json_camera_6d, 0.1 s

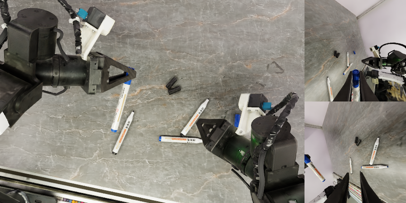R 116 54 605, -49 -39 78, 65 42 63, 24. L -51 -57 549, 89 -1 45, 44 29 -85, 14. Camera 748, 1 -13 -99
{"right": {"position": [0.116, 0.054, 0.605], "rotation": [0.576, -0.816, -0.050, 0.654, 0.423, 0.628], "gripper": 0.024}, "left": {"position": [-0.051, -0.057, 0.549], "rotation": [0.121, -0.958, -0.260, 0.438, 0.287, -0.852], "gripper": 0.014}}

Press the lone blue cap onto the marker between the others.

{"right": {"position": [0.138, 0.051, 0.622], "rotation": [0.568, -0.819, -0.081, 0.728, 0.453, 0.515], "gripper": 0.024}, "left": {"position": [-0.080, -0.067, 0.521], "rotation": [0.061, -0.925, -0.375, 0.500, 0.354, -0.791], "gripper": 0.000}}
